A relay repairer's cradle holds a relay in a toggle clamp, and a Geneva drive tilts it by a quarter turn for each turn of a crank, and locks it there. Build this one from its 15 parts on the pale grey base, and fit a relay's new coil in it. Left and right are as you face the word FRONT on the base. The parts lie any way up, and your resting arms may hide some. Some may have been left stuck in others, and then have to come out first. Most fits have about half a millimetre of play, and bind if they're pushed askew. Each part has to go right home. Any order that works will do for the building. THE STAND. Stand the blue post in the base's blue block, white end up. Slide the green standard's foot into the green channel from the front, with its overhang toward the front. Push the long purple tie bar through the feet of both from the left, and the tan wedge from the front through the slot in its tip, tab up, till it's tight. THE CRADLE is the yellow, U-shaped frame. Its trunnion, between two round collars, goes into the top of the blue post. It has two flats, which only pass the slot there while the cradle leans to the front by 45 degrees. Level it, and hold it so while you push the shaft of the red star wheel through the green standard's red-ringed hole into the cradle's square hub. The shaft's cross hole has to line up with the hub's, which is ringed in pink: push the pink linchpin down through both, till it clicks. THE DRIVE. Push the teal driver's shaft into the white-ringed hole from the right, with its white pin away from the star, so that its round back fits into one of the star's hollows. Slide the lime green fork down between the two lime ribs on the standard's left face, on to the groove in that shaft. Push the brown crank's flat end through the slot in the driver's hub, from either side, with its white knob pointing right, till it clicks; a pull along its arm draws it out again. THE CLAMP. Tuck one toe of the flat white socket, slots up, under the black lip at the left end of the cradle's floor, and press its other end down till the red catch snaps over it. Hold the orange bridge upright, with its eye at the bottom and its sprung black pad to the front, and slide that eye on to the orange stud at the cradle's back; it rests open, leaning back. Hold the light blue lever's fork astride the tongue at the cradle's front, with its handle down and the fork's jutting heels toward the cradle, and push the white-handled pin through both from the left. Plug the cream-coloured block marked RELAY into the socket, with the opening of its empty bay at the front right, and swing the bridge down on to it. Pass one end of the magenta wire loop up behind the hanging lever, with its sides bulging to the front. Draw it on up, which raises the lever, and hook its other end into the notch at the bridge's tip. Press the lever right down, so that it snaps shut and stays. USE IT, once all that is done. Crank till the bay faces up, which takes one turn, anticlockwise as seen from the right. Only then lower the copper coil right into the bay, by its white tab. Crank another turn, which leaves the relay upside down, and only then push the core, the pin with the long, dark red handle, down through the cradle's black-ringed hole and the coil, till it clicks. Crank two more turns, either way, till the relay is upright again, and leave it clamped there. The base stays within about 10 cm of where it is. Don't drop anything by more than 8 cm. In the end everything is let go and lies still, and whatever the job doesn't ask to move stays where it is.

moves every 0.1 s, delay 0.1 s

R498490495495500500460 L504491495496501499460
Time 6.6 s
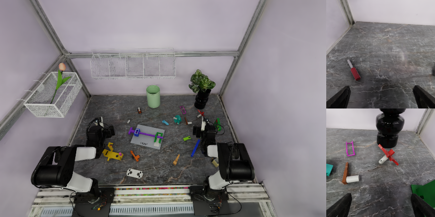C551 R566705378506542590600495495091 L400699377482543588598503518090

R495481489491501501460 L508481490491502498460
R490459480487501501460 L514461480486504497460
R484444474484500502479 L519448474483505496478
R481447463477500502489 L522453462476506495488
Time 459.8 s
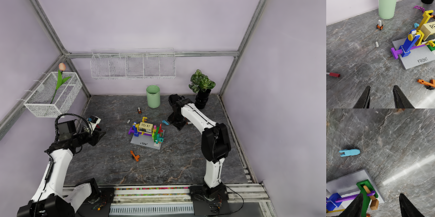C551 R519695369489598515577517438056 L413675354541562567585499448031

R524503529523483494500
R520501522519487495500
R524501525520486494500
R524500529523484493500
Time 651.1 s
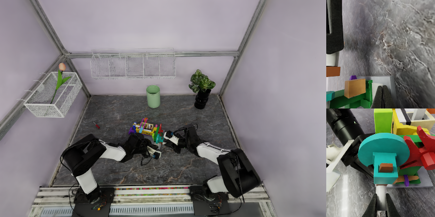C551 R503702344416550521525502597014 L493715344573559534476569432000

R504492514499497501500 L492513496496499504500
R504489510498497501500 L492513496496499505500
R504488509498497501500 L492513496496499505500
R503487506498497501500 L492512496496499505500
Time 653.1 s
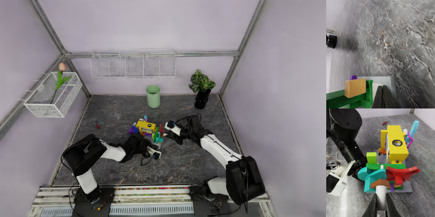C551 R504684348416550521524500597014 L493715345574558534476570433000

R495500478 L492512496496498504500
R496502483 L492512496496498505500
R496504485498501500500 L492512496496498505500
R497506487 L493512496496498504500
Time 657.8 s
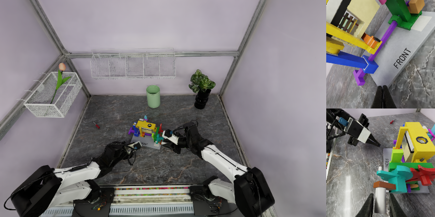C551 R501687337415550520523501597025 L453702348538552576545562436000

L472448528516476474500
L471448529517476475500
L470449529517476475500
L470451529517476476500
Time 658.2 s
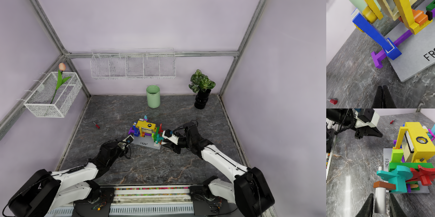C551 R501687337415550520523501597025 L440700354520548585567557452000

L469453530518476477500
L469454530518476477500
L469453532519476478500
L469452533520476478500
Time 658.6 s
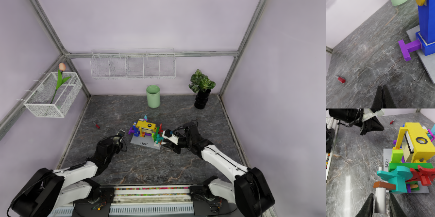C551 R501687337415550520523501597025 L426701359501547588583549473000

L470450535521476479500
L470450535522476479500
L470452535523476480500
L470456534522476481500
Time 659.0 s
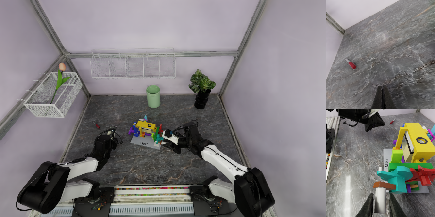C551 R501687337415550520523501597025 L413701363482547586591540497000

L470459534522475482500
L471463533522475483500
L471468532520475484500
L471473531520475484500
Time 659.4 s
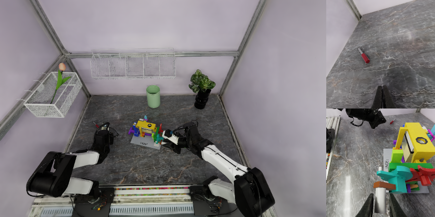C551 R501687337415550520523501597025 L401704368464549580592531523000

L472475531520474485500
L474480530520474486500
L476484529519474486500
L485479525519481489500
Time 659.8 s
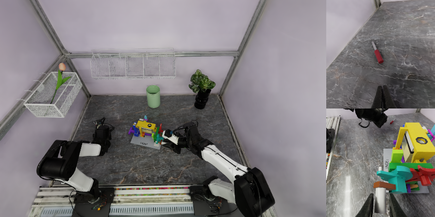C551 R501687337415550520523501597025 L391708371449552569585523547000

L488480525519483491500
L491482524519485492500
L490485526518485492500
L492482525517487493500
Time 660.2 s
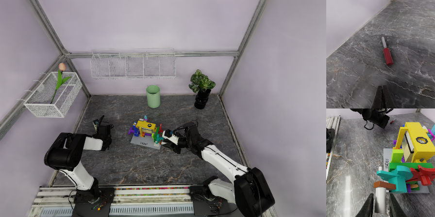C551 R501687337415550520523501597025 L386713373441554560577517561000

L495479525518490494500
L498477525517492495500
L499479524517493496500
L499478524516494496500
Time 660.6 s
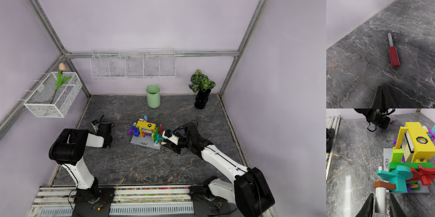C551 R501687337415550520523501597025 L383717374437556554571513569000

L499480523515494496500
L500483522514495496500
L500484521513496497500
L501484519512498497500
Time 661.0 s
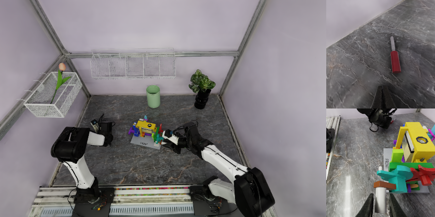C551 R501687337415550520523501597025 L382717375435555552567510574000

L503484517511499497500
L503484517511500497500
L504484517510500497500
L504484517510501498500
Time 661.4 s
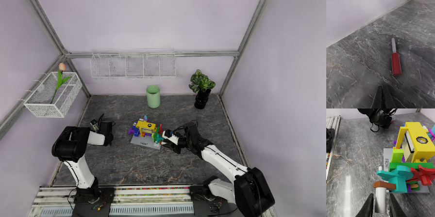C551 R501687337415550520523501597025 L382717375434554552566508575000

L504485516509501498500
L503485514509501498500
L502486513508500499500
L502488509507500499500
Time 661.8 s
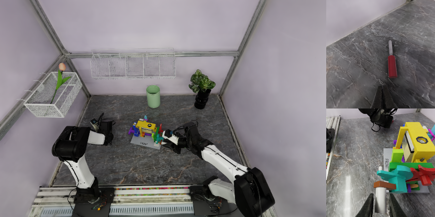C551 R501687337415550520523501597025 L382716378435553554566504575000

L501491506504500500500
L501494502
L501496501
L501496501
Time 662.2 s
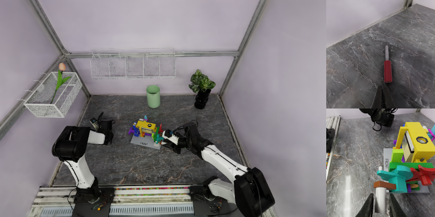C551 R501687337415550520523501597025 L383714379435552556566501575000

L500496501
L500496500
L500497500
hold
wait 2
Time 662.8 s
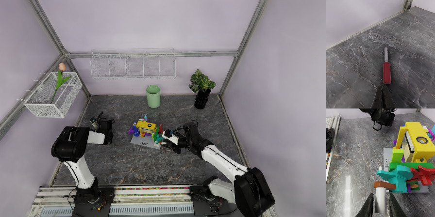C551 R501687337415550520523501597025 L383713380435551557566500575000

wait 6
L499501499500500500531
L499501499500500500531
L500501499500500500520
hold
hold
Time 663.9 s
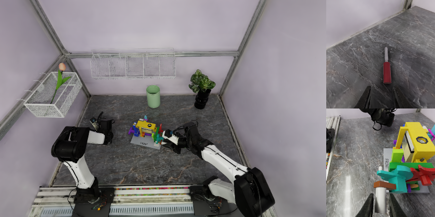C551 R501687337415550520523501597025 L383713380435551557566500575030

hold
L499502507501501500500
L499503513502502500500
L500504517503503499500
L500506514502503499500
L498508511
L496509510
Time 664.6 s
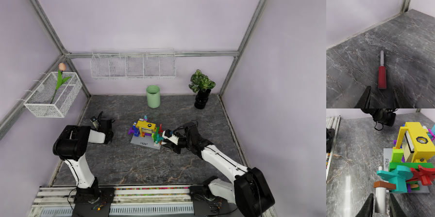C551 R501687337415550520523501597025 L382713382436549559567498574030

L495510510
L496509509
L496509508
L496510507499502500500
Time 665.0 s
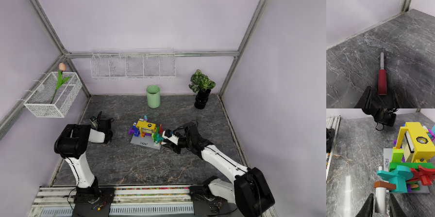C551 R501687337415550520523501597025 L381714384436549559567498574030

L496511506
L497510505
L499507505
L500505505
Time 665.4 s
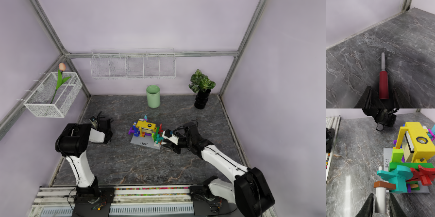C551 R501687337415550520523501597025 L379716384436549559567499574030

L501505504
L500506504
L500506504
L500505503
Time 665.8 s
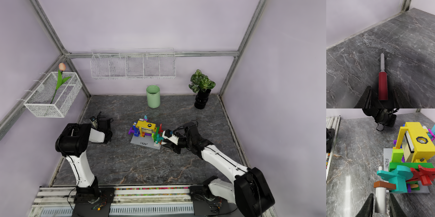C551 R501687337415550520523501597025 L379716385436549559567499574030

L501503502
hold
hold
hold
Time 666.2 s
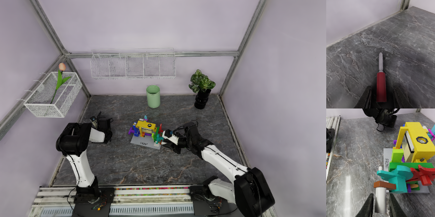C551 R501687337415550520523501597025 L380717386437550560568499573030

hold
hold
L500501499499500500470
L500501499499500500470
L500501499499500500488
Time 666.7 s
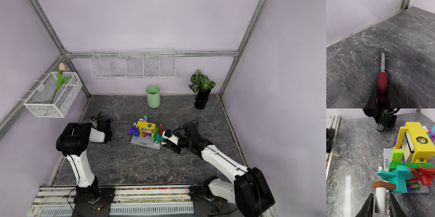C551 R501687337415550520523501597025 L380717386437550560568498573012

L500501499499499500489
L500501499499499500489
hold
L500501498
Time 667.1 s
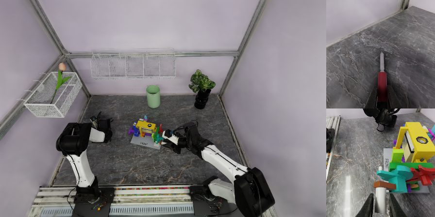C551 R501687337415550520523501597025 L380717386437550559568499573012

hold
L499493498
L498484497499500500490
L499476497
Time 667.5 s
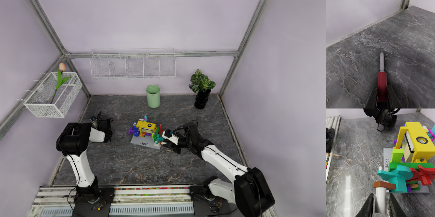C551 R501687337415550520523501597025 L380717386437550559568499573012

L499468498
L499472501
L499480502
L499489501
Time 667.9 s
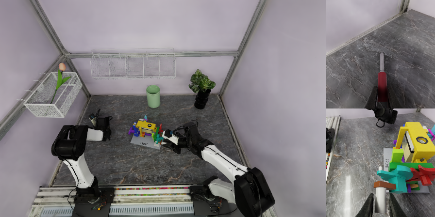C551 R501687337415550520523501597025 L380711385437551558568501573012

L499491500
L499490502503500500490
L499489502504500500490
L499489503504500500490
